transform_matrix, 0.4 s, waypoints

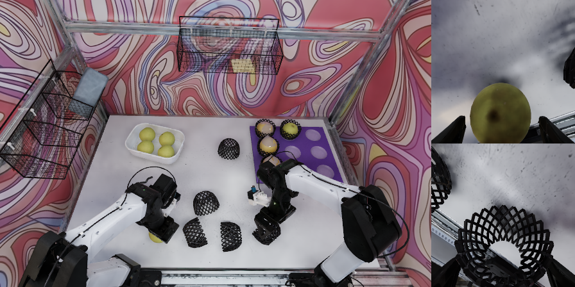R 163 -154 75, -36 8 -93, 61 -73 -30, 95. L 154 226 60, -1 0 -100, -50 -86 0, 81. Camera -121 54 886, 62 -2 -78, 1 -100 3
right matrix: 0.704 0.613 -0.358 0.163 0.677 -0.732 0.078 -0.154 -0.214 -0.298 -0.930 0.075; gripper: 0.095
left matrix: 0.863 -0.504 -0.007 0.154 -0.504 -0.864 0.004 0.226 -0.008 0.000 -1.000 0.060; gripper: 0.081

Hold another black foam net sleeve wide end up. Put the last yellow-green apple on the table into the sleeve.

right matrix: 0.710 0.590 -0.385 0.157 0.661 -0.746 0.074 -0.147 -0.243 -0.307 -0.920 0.045
left matrix: 0.859 -0.512 -0.005 0.152 -0.512 -0.859 0.007 0.228 -0.008 -0.003 -1.000 0.041
